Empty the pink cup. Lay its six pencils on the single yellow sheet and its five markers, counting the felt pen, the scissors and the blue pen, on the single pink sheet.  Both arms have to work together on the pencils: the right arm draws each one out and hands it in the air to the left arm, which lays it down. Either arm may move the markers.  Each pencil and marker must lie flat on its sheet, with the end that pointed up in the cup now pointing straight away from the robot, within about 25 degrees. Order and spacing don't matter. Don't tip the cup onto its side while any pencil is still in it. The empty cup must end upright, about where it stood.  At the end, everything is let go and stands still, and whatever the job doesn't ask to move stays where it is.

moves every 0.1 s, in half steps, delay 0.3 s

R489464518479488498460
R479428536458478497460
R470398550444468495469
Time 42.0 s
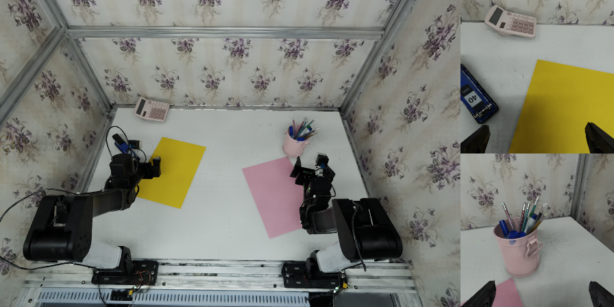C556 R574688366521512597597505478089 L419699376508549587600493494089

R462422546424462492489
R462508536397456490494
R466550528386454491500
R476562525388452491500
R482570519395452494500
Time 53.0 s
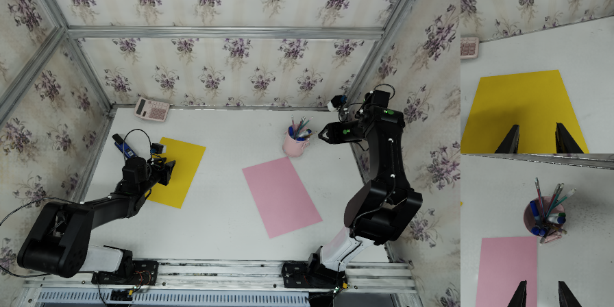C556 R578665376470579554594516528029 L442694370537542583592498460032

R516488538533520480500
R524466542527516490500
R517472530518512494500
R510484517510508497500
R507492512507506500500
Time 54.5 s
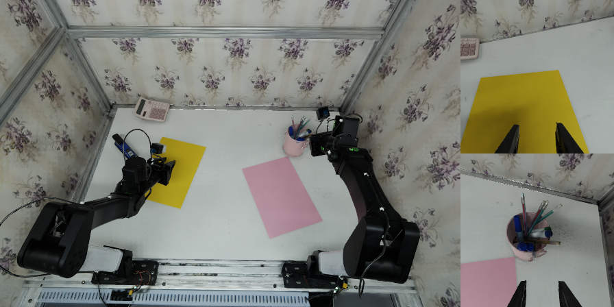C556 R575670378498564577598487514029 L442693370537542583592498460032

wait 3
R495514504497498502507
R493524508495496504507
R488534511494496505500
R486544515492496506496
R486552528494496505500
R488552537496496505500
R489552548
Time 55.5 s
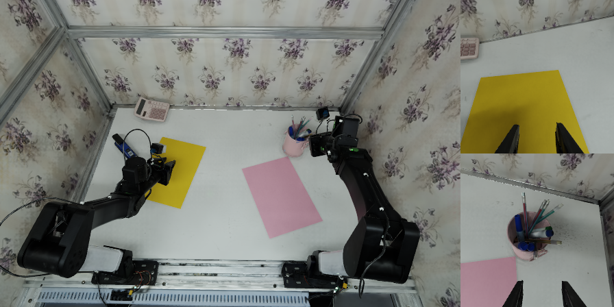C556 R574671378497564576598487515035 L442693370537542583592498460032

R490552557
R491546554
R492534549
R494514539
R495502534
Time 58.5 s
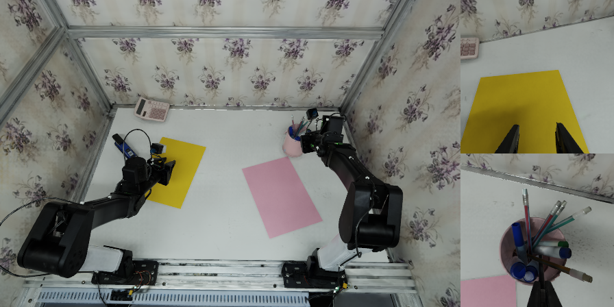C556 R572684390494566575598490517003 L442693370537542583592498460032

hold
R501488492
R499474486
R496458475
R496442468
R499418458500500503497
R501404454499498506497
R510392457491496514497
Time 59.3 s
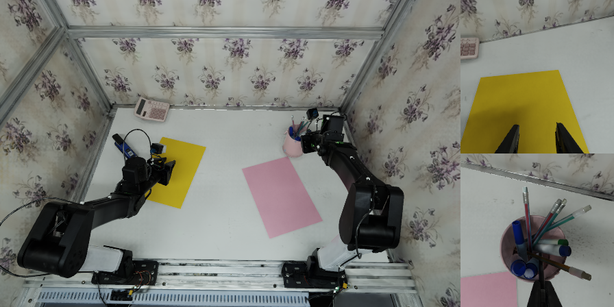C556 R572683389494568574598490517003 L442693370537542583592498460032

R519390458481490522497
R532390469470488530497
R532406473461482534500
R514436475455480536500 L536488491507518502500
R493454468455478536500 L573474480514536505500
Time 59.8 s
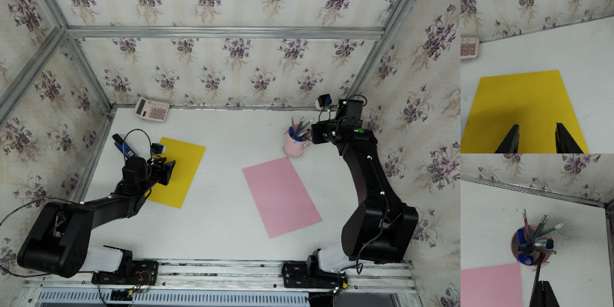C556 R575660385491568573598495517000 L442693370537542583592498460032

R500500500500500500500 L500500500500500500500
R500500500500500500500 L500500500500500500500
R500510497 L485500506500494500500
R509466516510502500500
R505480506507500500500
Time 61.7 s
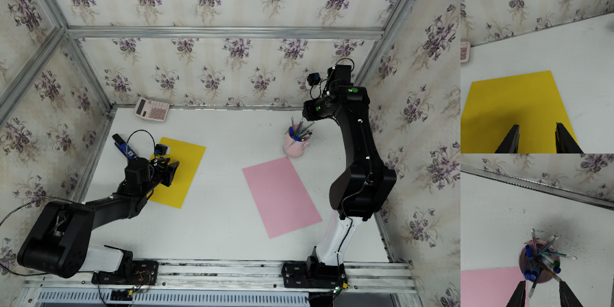C556 R568661399490582557597496523031 L446693369541541581590500456032

R493518530506510491500
R504490519508508494500
R506482515509506496500
R506484511506506498500
R504484509506504498500
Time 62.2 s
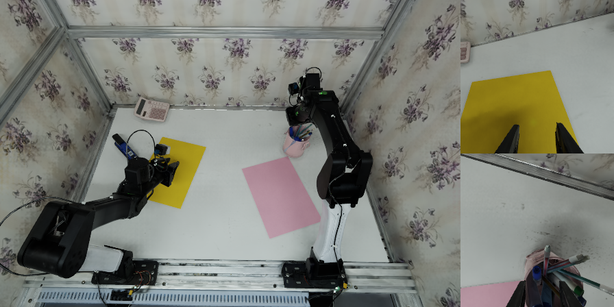C556 R561677406498586551597489521031 L446693369541541581590500456032

R503488508504504499500
R502496503
hold
hold
hold
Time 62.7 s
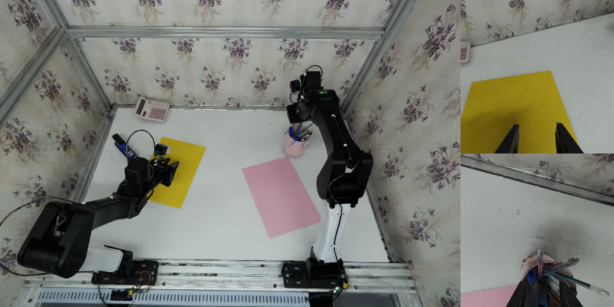C556 R562674408501584554598488518031 L446693369541541582590500456032

R496516511502500499505
R496534521503500500505
R494552529500500500496
R494572532497498500494
R494576525493498500500
R496566518494498499500
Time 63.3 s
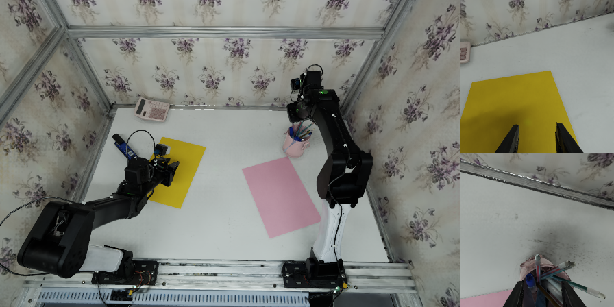C556 R563674410502582557598487517034 L446693369541541582590500456032

R497546510
R496534505
R497532502
R498534497493498500500
R496534495493498500500
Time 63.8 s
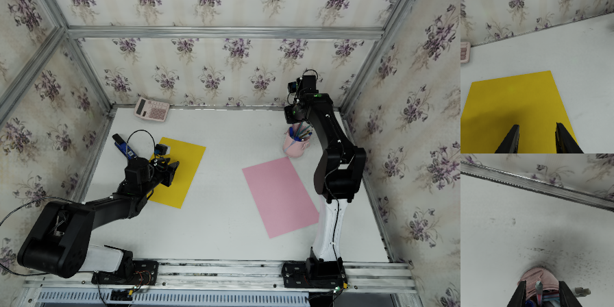C556 R562681415502582557598487516030 L446693369541541581590500455032

R498530494493498500500
R498530494493498500500
R498530494493498500500
R498528494493498500500
R498522494494498499500
R499512496
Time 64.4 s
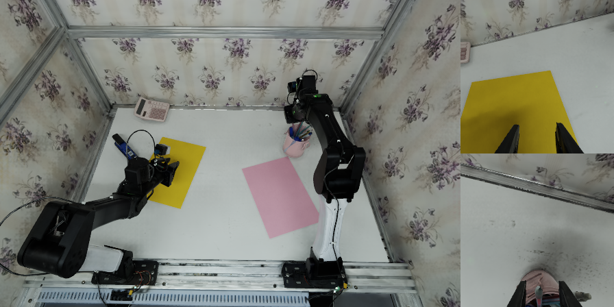C556 R562682415502582557598487516030 L446693369541541581590500455032

hold
R498496501
R498494501
R498492501
R498494501
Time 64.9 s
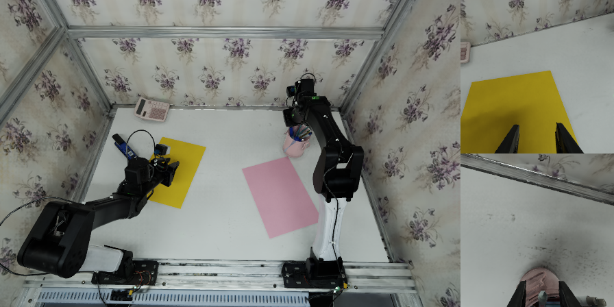C556 R562686414502584554598487517030 L446693369541541581590500455032

R498494501
R498494501
R500494500
R500494500
R498494501
R498494501500500500470
R500494500500500500470
R498494501500500500488
R500494500
R500496500
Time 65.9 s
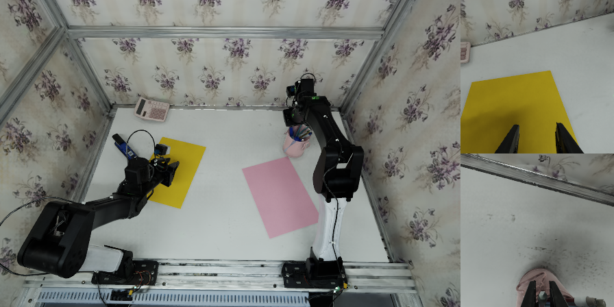C556 R562686415502584554598487517008 L446693369541541581590500455032

hold
R499504496
R500504497
hold
hold
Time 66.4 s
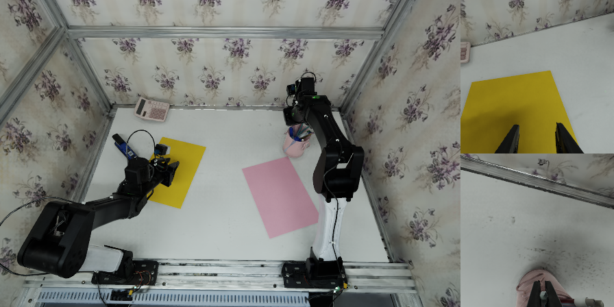C556 R562685415502583555598487517004 L446693369541541581590500455032

hold
hold
hold
hold
R498488507
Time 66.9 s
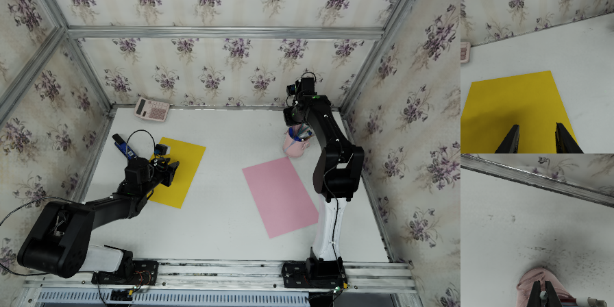C556 R562685415502584555598487517004 L446693369541541581590500455032

R495474514
R491460522503500500497
R489456518503500500497
R486448515508500501497
R484442515511502502497
R483424510520500503497
R484408512526502505497
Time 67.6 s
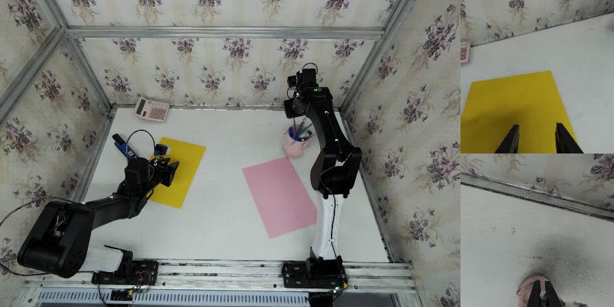C556 R562677419501581559598486517004 L446693369541541581590500455032

R491394502531500512497
R498360497539498518497
R511334484544494532497
R522328473546492541497
R523366460539490546497
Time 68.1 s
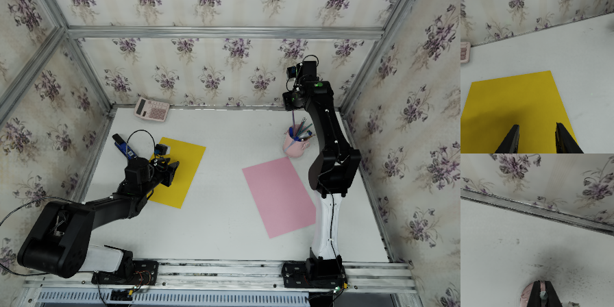C556 R559667422499576565598487517004 L446693369541541581590500455032

R509406456532490543497
R481442454527486542497 L533488490506516501500
R462454456527484540497 L567476482512532503500
R456456455529486538497 L596464475518546504500
R461448454531490534497 L607454472522552506500
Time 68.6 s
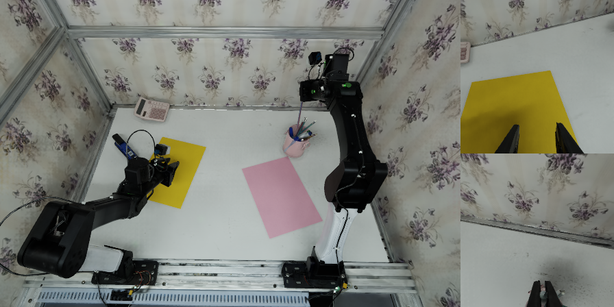C556 R564648415482561577598505519004 L446693369541541581589500455032

R436456438535490536497 L608452474525554506500
R413468420537490540497 L607454472526554508500
R390484407536490538497 L606460471524554509500
R374482409539490538497 L606462468524554509500
R378478417539492538497 L605462466523556508500
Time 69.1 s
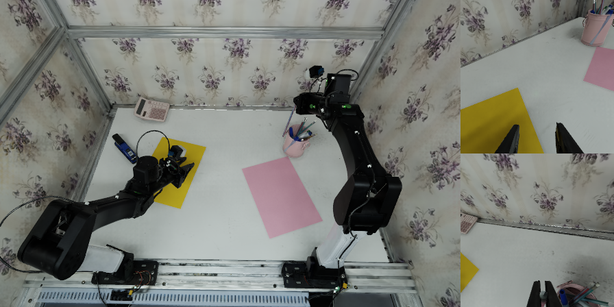C556 R557650406466552579594522526004 L462688365559535572576505435032

R389480418539496538497 L606466465523556508500
R397482420537500540497 L571482472516540508500
R399484418536502541497 L537498480508524507500
R400484417536504541497 L509512486500510507500
R403482418535506544497 L503514490498506507500
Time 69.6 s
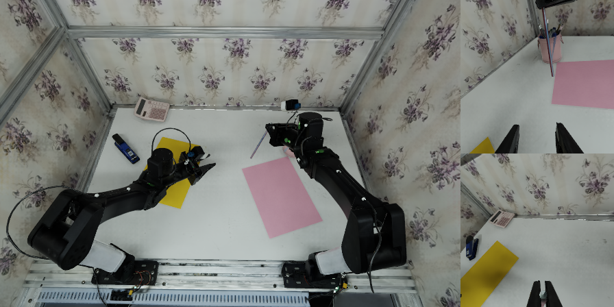C556 R531661385450537578585538537004 L483678361580527553550519415032

R447464450532510536497 L502512493496504505500
R488446484527514530497 L501512494
R518440511522516523497 L500508497
R523456510516514515497 L500504497
R518472504510510510497
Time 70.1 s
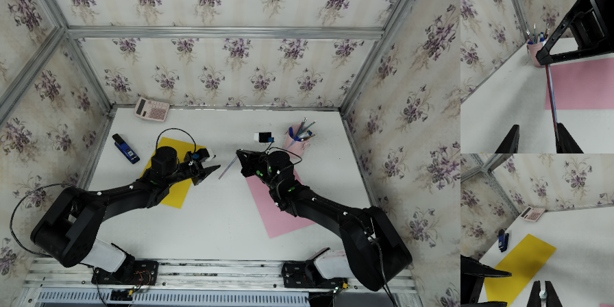C556 R506669365438519576574548548004 L488677359585527546541523412032

R517480502508508507497
R514486499506506505497
R510488497505504504497
R505490496
R500488497
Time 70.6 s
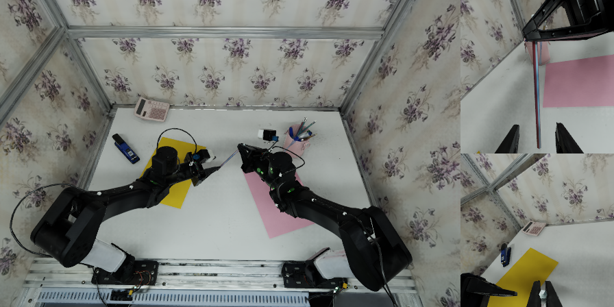C556 R507664367442510581573549547004 L488678358585528545540523411032

R499494498
hold
hold
hold
hold
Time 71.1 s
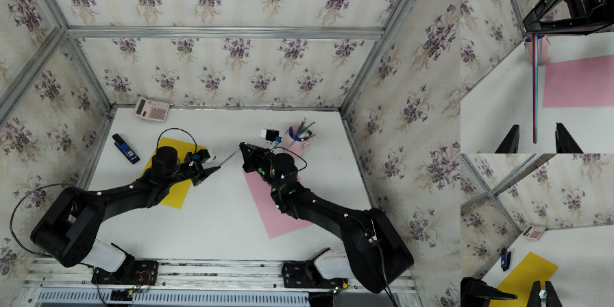C556 R508663366443507582573549547004 L488678358585528545540523411032

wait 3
L512502509
L522504516
L537510522
L543516528
L546518531
L545514534502494499500
L534510529502494499500
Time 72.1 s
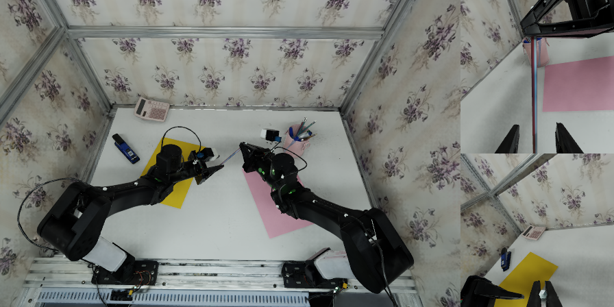C556 R508663366443507582573549547004 L492679360585529543538523410032

L522506523503494498500
L509502516502492499500
L501502512500494497500
L502500509500494497500
L499500508
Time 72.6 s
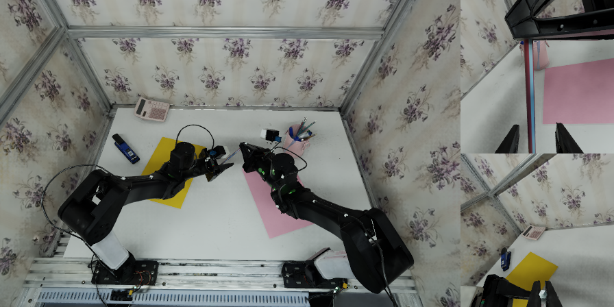C556 R508663366443507582573549547004 L499682364586529543537523410032

L499502508
L500504507
L499506506
L500504503
hold
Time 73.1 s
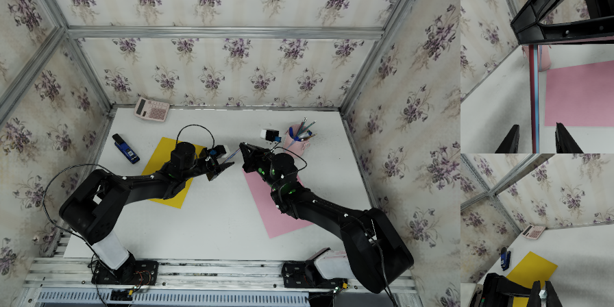C556 R508663366443507582574549546004 L500681364585528544538524411032

hold
hold
hold
L499502498498500501468
L499502498498500501468
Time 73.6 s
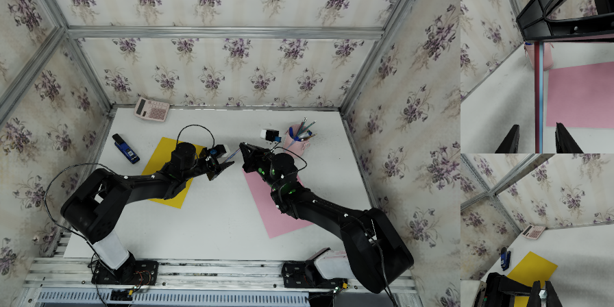C556 R508663366443507582574549546004 L500682365585528546540523411032

L499502498498500501486
hold
hold
hold
R500500500500500500522
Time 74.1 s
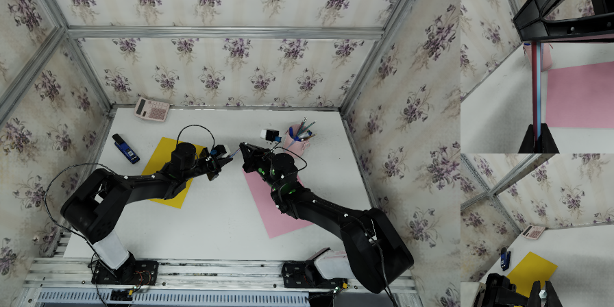C556 R508663366443507582574549546004 L500682365585527545540523411004

R500500500500500500522
R503500498500500500516
R505500494
R520490470
R536480448
R581488472493516500507 L455510506483482508497
R617502510487532500507 L408522514465464516497
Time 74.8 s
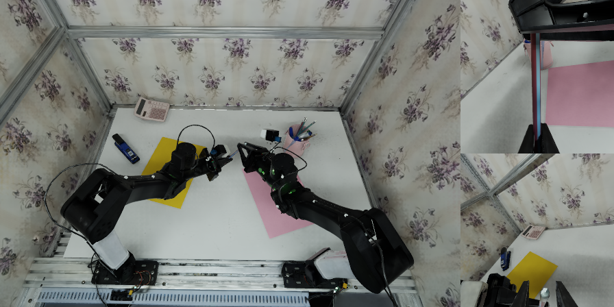C556 R508663366443508582574549546024 L500683365584529546540523411004

R640532543478546497500 L369532516450450523497
R642554549469550496500 L346544518440440527497
R640548547469550498500 L342566513433438530497
R643534548473550500500 L343580508427438532497
R637520550480546503500 L345572506427436532497
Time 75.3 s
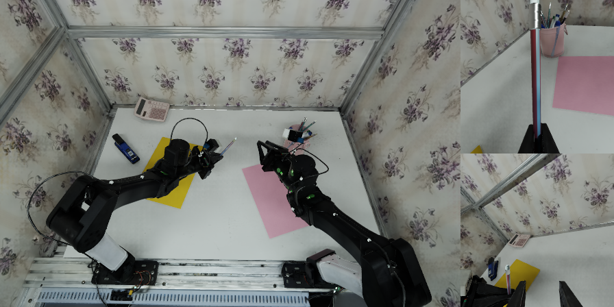C556 R528660366458510590581550532031 L488682368574540554553514416004

R628520551484544502500 L342560503428436531497
R616528548484536502500 L344556499428438531497
R608528547486532501500 L344564495427438532497
R605522546488530501500 L346578488424438532497
R600518547491528502500 L347582480423440530497
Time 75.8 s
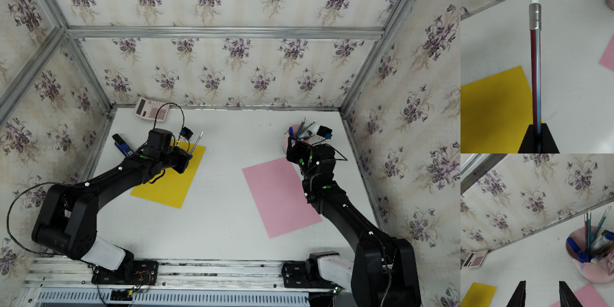C556 R556668375489525596586551497031 L459690374542572556582497442004

R567508532496518501500 L378584474436452525497
R533500518498510501500 L408582471450464520497
R509492506 L449588466465480514497
R502488506 L475588474478490507497
R502488506 L487570482488496504497
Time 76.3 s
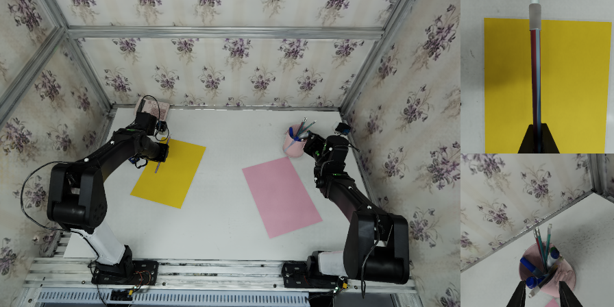C556 R576674383507534594583550476031 L432701378511593534598496478004

R500488507 L492560486492498503497
R502490506 L493546490494498502497
R501494504 L494538495
L493532490494498502497
L495530486492500503497
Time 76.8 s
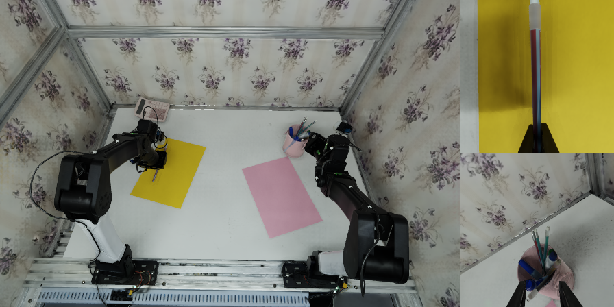C556 R576673383507533594583550476031 L428711374506597525599498484004

L494528485492500503497
L494526485491500502497
L492526483491498502497
L494526482491500502497
L495524484491500502497
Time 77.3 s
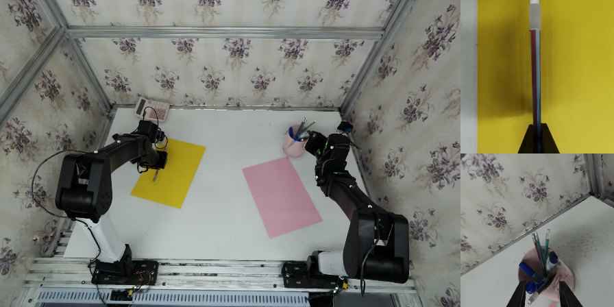C556 R576672384508533594583550476031 L428713376506596527599498484004

L496514491
L498506497
hold
hold
hold
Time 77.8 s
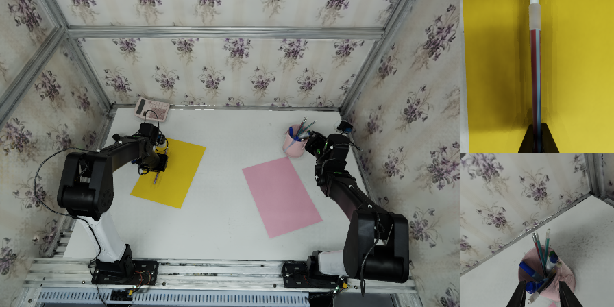C556 R576673384508533594583551476031 L428716374506597523599498484004

hold
R502506499501500502506 L499498498500500500514
R504514499500498503506 L499498498500500500513
R504520499499498506496 L499496498500500500510
R506522498500498507493 L499494498
R506522498502498509495 L500478497
R508524497502498509500 L500464497
R508528494502496509500 L501436502
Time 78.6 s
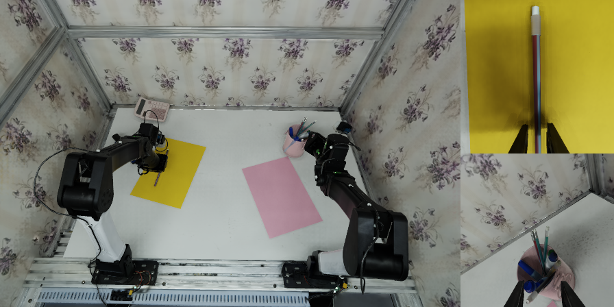C556 R576674384507534594582551475032 L427716374506597523599498485016

R505530494500496507500 L502408509
R504530492502496509500 L502412516509500498500
R502528493502496509500 L503430510510500500500
R504526505500496507500 L501458502
R504522519501496504500 L500472500
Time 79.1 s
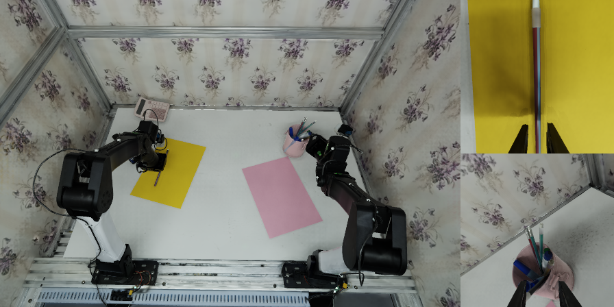C556 R578678384505535594580554475029 L427712373505598520599498485016

R504520535 L501472504
R503508548506498501500 L503472508506500498500
R503494548510498500500 L503472508507500500500
R504488539510498500500 L503476510507500500500
R505488526510500500500 L503484508
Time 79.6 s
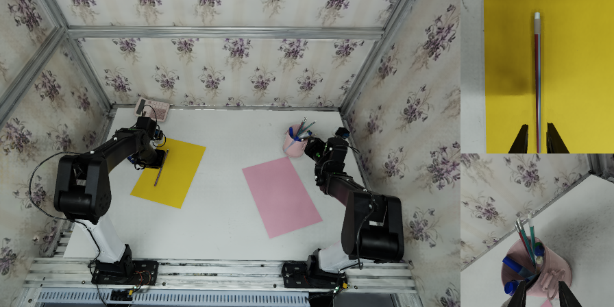C556 R578685387503539592579556474029 L427708372505598520599498485016

R503488518508500501500 L502494506
R502488509508500501500
R502488506507500500500
R501488504507498500500
R501490504506498501500 L500504500
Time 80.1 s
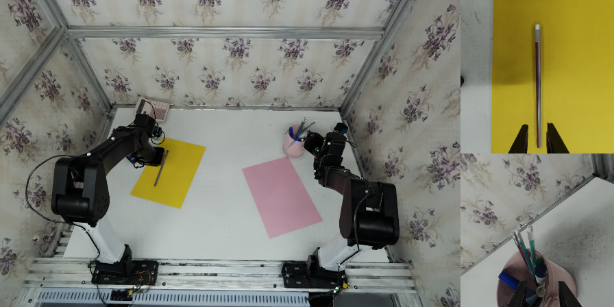C556 R579686393503538593578557474029 L427704374505597523599499485016

R501490504 L500504500
R501492504 L500504500
R501494502
hold
hold
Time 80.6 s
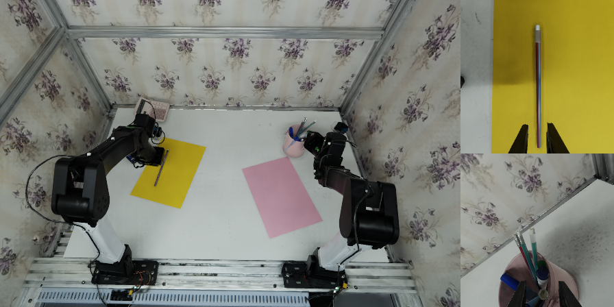C556 R579685394503536593578557476029 L427704374505597523599499485016

hold
hold
hold
hold
R502502499500502500470
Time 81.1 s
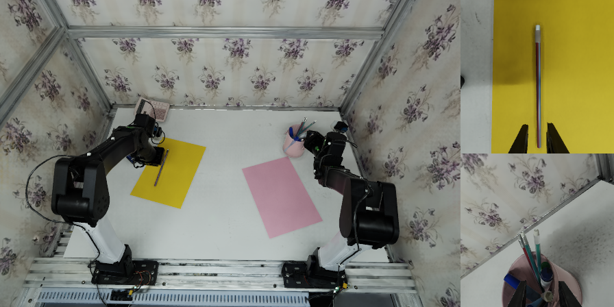C556 R578684394502535594579558477029 L427704374505597523599499485016

R502502499499502498470
R502502499499502498489
hold
hold
hold
hold
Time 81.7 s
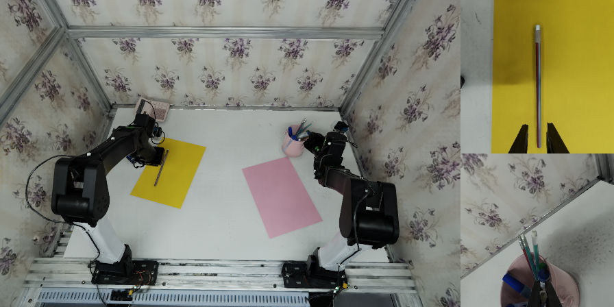C556 R578684394502535594578558477004 L427704374505597523599499485016

hold
R508488497
R515472496
R521456492
R528440487
R536420481
R537412480
R542406476500492500497
